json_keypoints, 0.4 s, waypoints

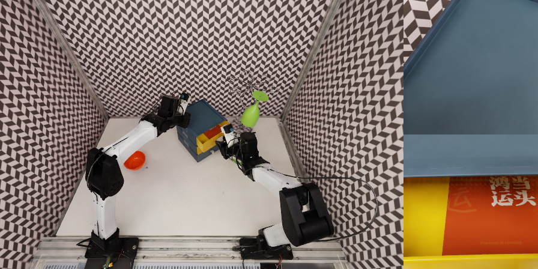R 405 -140 191, 75 56 -35, 59 -80 -1, 38. L 523 21 235, 73 -38 -57, -47 -88 0, 5. Camera -118 -63 870, 64 1 -77, 1 -100 -1
{"right": {"points": [314.7, -206.6, 233.1, 387.7, -116.3, 191.0, 422.0, -162.7, 190.6]}, "left": {"points": [436.2, 67.0, 303.3, 517.3, 9.7, 234.8, 529.3, 32.0, 234.9]}}

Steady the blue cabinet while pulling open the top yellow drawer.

{"right": {"points": [231.6, -266.4, 231.4, 311.9, -188.3, 187.2, 324.4, -203.9, 186.8]}, "left": {"points": [425.6, 72.9, 280.6, 504.8, 17.0, 208.6, 516.4, 38.8, 208.8]}}
